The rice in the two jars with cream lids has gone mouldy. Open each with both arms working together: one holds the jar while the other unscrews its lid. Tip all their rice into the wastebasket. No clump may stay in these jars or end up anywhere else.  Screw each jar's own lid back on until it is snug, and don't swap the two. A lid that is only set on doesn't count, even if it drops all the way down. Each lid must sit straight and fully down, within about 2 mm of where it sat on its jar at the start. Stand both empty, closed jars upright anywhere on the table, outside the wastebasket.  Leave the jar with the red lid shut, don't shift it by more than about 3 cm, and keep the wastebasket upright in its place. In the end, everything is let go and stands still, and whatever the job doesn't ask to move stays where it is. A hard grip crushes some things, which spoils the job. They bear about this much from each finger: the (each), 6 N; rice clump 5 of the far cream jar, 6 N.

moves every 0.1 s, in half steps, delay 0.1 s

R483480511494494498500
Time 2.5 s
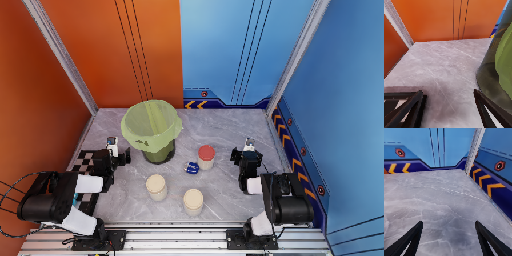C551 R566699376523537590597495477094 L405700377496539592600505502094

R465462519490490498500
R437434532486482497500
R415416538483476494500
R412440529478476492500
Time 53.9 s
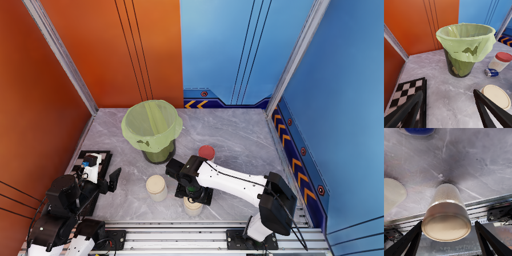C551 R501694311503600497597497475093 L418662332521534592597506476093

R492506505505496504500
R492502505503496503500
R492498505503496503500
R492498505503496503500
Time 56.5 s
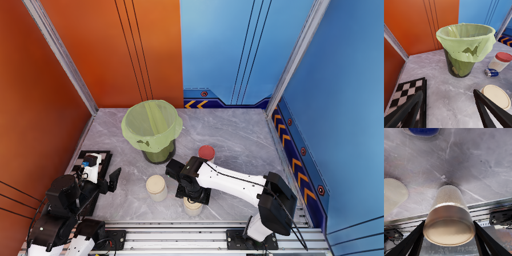C551 R500695312501600499597499477083 L418662332521534592597506476093

R501448498498506506490 L551506485502526501500
R498434495489514517490 L573508476502538501500
R497428490483524528490 L575512473500540500500
R500434483476530536490 L575516473499540502500
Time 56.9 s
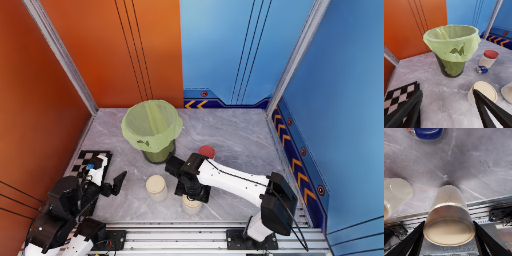C551 R499690313497600498597502474083 L426661330535533588592506461093

R498434476473532539490 L575520473499538502500
R490434475472532541490 L577522471499540502500
R484432475471532543490 L577526471499538502500
R481432476470532544490 L577526471497538503500
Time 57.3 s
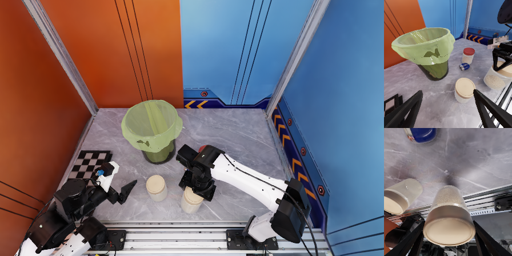C551 R500683313482598490590513458083 L439662324555533577580507440093

R476430478470532546490 L580526468499538504500
R475428480471532549490 L580524464499538504500
R474428479470530551490 L581524460501538503500
R476442478474520540490 L554520476499524502500
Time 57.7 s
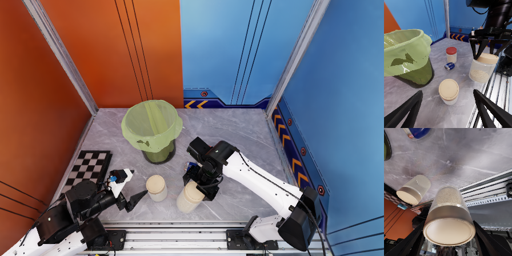C551 R500675312464592485578521442083 L452664317571534561563507422093

R475448480474518540490 L550518476502522501500
R475454482475516538490 L547516477502520501500
R476452484477516538490 L552518470502524501500
R476454484483512534490 L540520479501518503500
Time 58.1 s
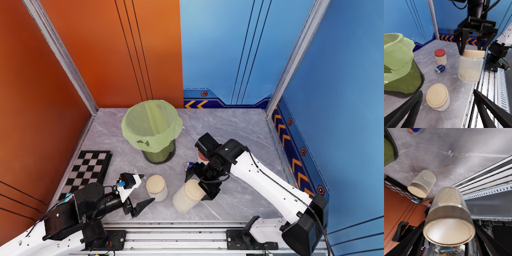C551 R500670312452586482568524431083 L460664312579534551551508414093

R470460489484510532490 L534520483501514503500
R469466492484508532490 L530516483501512503500
R467470496486508531490 L528518483501512503500
R468470499488506532490 L523518485501510503500
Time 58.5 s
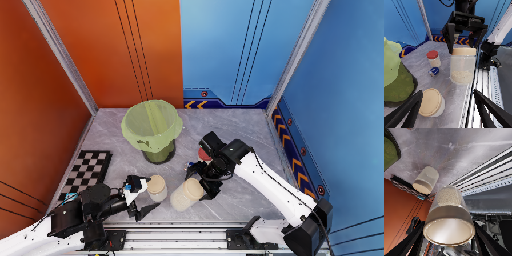C551 R499668312445581481562525425083 L465665309583535544544508410093

R467468496489504530490 L519518488501508503500
R469466497491504531490 L519518488501508503500
R469466497491504531490 L519522488499508502500
R470468495491504531490 L517522489499508502500
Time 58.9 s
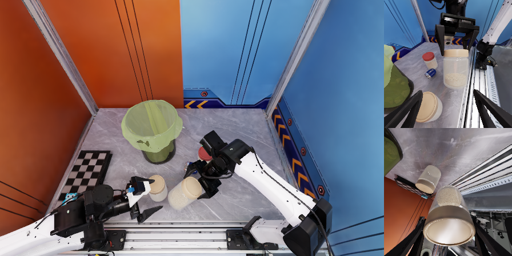C551 R497667313441578482557525422083 L468665307585534540540509409093

R472468494492502527490 L512520492499506502500
R475468493495500526490 L509518493
R478466492495498524490 L507518492
R478468490495496524490 L505520493
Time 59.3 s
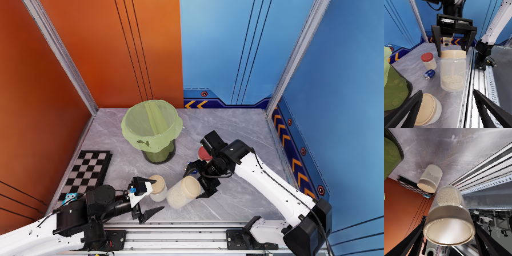C551 R497667314438577482554525420083 L469665307586534539539509408093

R478468490495496524490 L504520495
R480472490496496522490 L504520495
R485478490496496518490 L504518495
R488486491496496511490 L503510497
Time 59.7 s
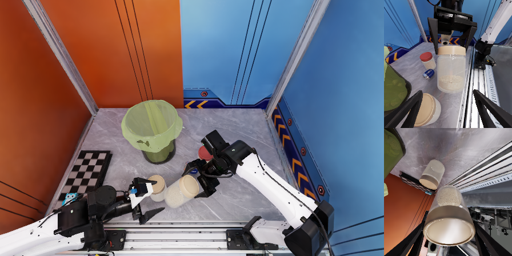C551 R495665313434573482553528420083 L469667307586535538538509408093

R494492493495498507490 L501504498
R497496497
hold
hold
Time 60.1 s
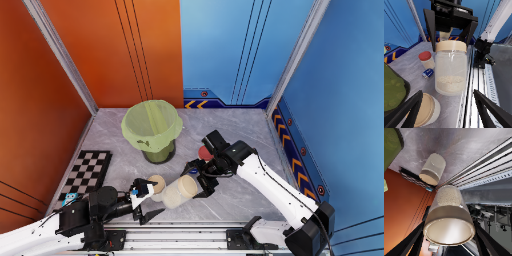C551 R494663312431569480552529420083 L470668306586535538537509408093

hold
hold
L519500501503502499500
L539502500503506499500
L548508508
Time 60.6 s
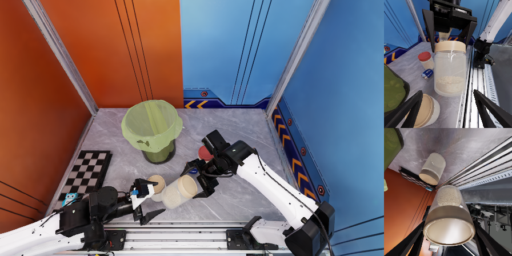C551 R494663312431569479552529420083 L471668306586535537536509407093

L549512516
L540502519502500494500
L532494516504500491500
L527492514504498491500
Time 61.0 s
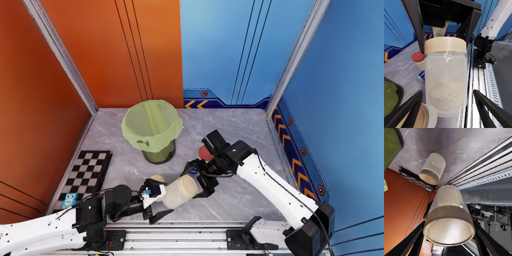C551 R494663312431569479552529420083 L478672307586538535534509406093

L525492514503498493500
L523494513502498494500
L522496510
L518492509
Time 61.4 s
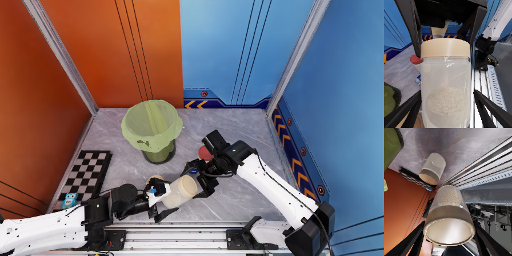C551 R494663312431569479552529420083 L482674309586537535534509406093

L516494508
L516496508
L515498510
L512498507
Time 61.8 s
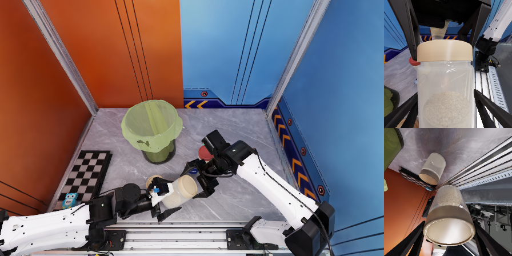C551 R494663312431569479552529420083 L484674310587536535534509406093

L507496505
L503494503
L503496503
L501498503
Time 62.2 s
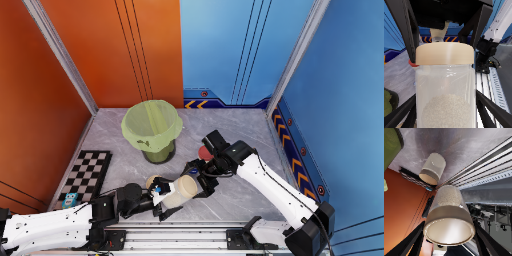C551 R494663312431569479552529420083 L485674310587535535534509406093

hold
hold
L499500502500500500491
L499502502500500500491
R500502500528474506490 L499502502500500500482
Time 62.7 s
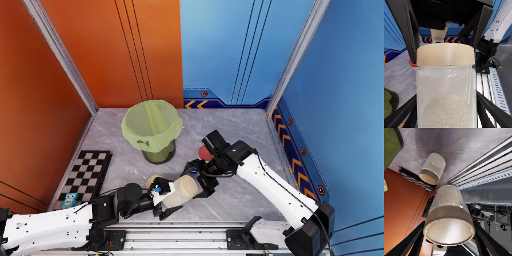C551 R494663312431569479552528420083 L485674310587535535534509406087

R499502502553450513490 L499502502500500500482
R500500500582422520490 L499502502500500500482
R500500500601402527490 L500502500500500500491
R500500500615388530490 L499500497498500499491
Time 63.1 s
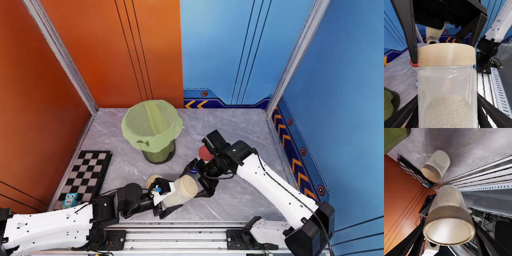C551 R494663312431569480564546439083 L485674311587535536534511407083

R498500499620382533490 L498500499498500499491
R498500499618384532490
R498500499615388530490
R502496501586418522490
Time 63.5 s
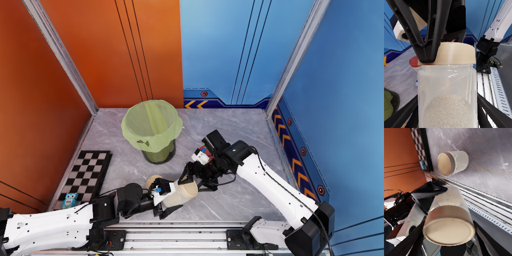C551 R494663312431569479570572507083 L485674311587535535534511407083

R504492501556446515490
R511482504531470508490 L501496498
R516474504518482504490 L503490499
R514472503511488504490 L504486501
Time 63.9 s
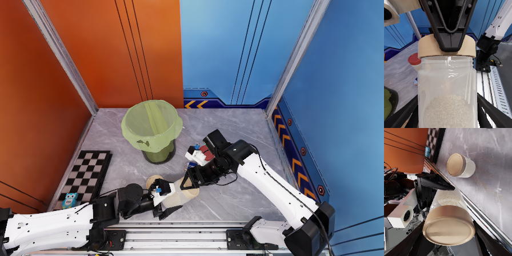C551 R495662313431569480558570543083 L485677310586538535534509406083

R517484500504492500490 L505478504505500493490
R519494496500494496490 L507472505505500491490
R519494496500494494490 L507472503505500491490
R518494498500496494490 L507472503504500491490
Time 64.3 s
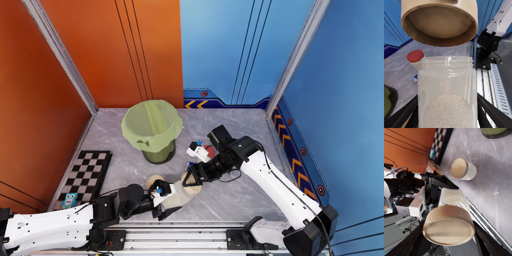C551 R497658314429568481554570547083 L484678310585540535534509406083

R518496498498496493490 L507474503504500491490
R517498500498496493490 L507474503504500491490
R513502499498496495490 L506478502505500493490
R510506497498496495490 L504482501
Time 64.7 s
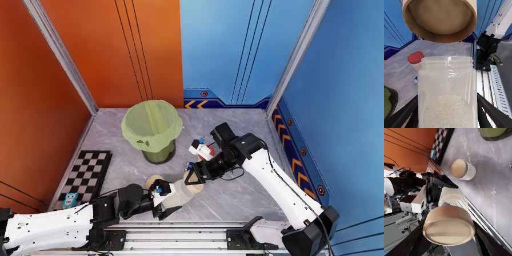C551 R499656315429568481554570547083 L485677310586537535534509406083

R506508496498496495490 L503486503
R506508496498496493490 L501490503
R505508498498498493490 L501494503
R505508498498498493490
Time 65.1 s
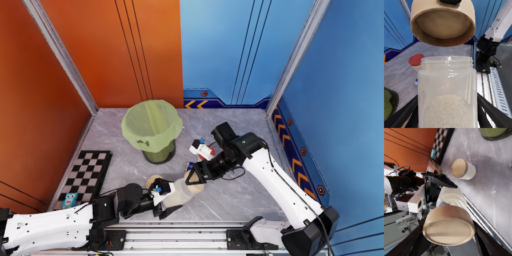C551 R499656314429568480554570548083 L485675310587535535534509407083

R504508500
R503506499
R504506501
R504504501
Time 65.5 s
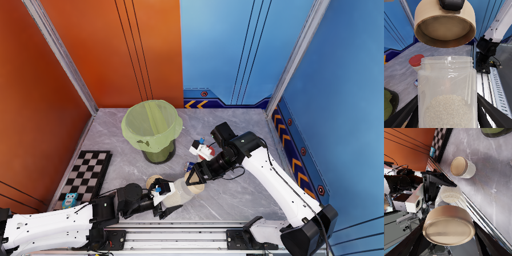C551 R500656314430569479554569547083 L485674310587535535534510407083

R501502503
hold
hold
hold
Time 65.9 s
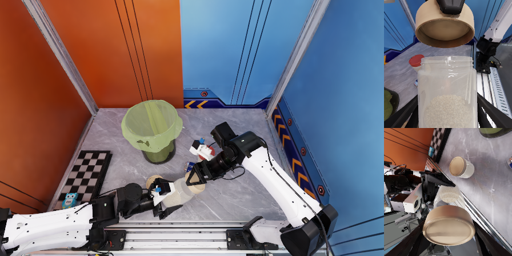C551 R500657314431570480555568548083 L485674311587535535534510407083

hold
L485490511502498507490
L472478524504494512490
L451458539507490522490
L437450547508488529490
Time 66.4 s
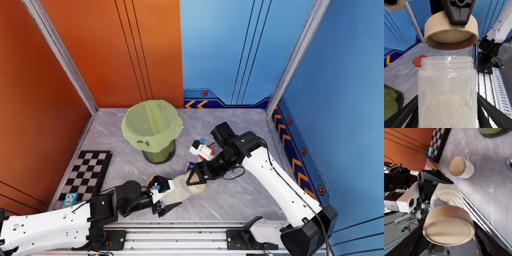C551 R500657314431570480555568548083 L483670313585535538536512408083

L427446552508488541490
L423452552504488551490
L426444555505490553490
L433444558505490553490
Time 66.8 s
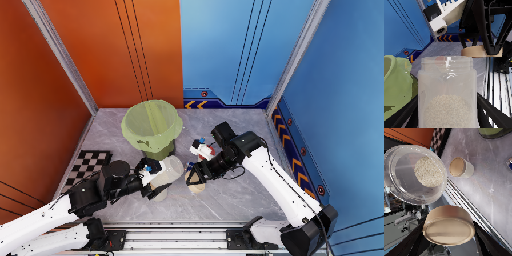C551 R500656315431570480555568548083 L473653325575542551545525414083

L431466564502490558490
L430484567498488561490
L424494576500484562490
L423494580502484558490
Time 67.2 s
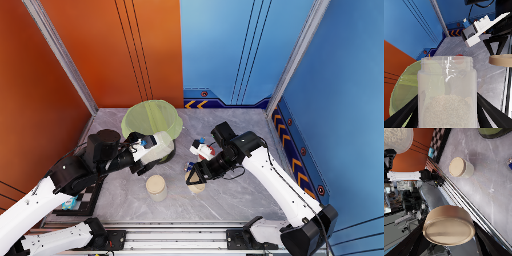C551 R500656315431570480556568547083 L464636339561549562546541421083

L427504575504486553490
L431510568503488548490
L441514561501492543490
L460522538496496533490
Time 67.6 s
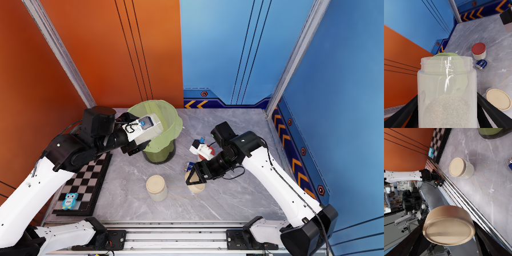C551 R500656315431570480556568547083 L454629353544555571544556430083

L460520543498496533490
L456522548499498536490
L451516561502496539490
L448518570503498544490
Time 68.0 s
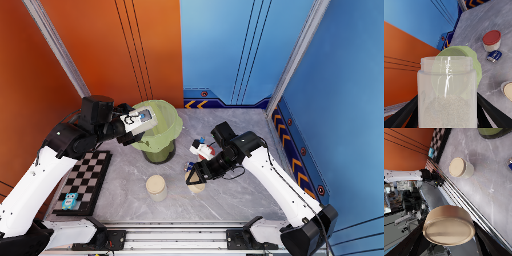C551 R500656315431570480556568547083 L448626361535556575537565434083

L450522571503500548490
L459526553500502540490
L461530552498504546490
L463530552498506551490
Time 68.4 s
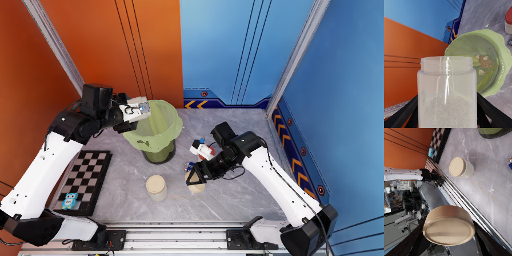C551 R500657315431570480556568547083 L441625372523557579525575438083

L466528556498508555490
L467536554494508560490
L473540543492510561490
L480542535489510562490
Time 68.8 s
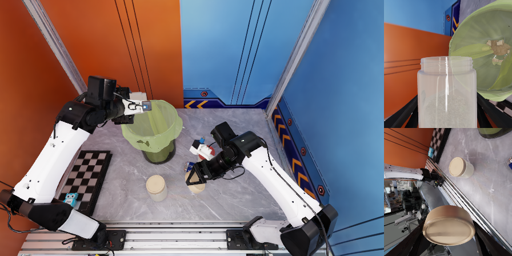C551 R500657315431570480556568547083 L438625382514558581503581441083

L484542524487508563490
L492542516487508563490
L501542509484508565490
L507540505482510564490
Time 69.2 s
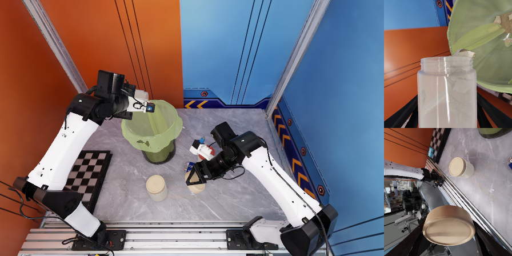C551 R500657315431570480556568547083 L437625387502559581478579443083

L507538503482508564490
L506538500480506565490
L506542496479504567490
L508542497478504569490
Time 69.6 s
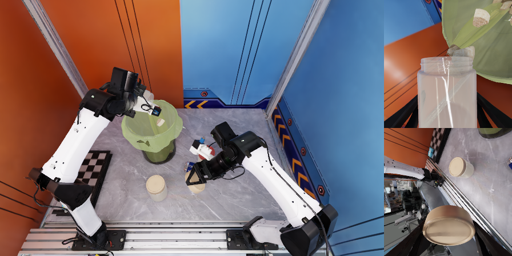C551 R500657315431570480556568547083 L442623390492557582455571446083

L497548492477500555490
L493550491476500553490
L491550490475498550490
L495546492476500551490
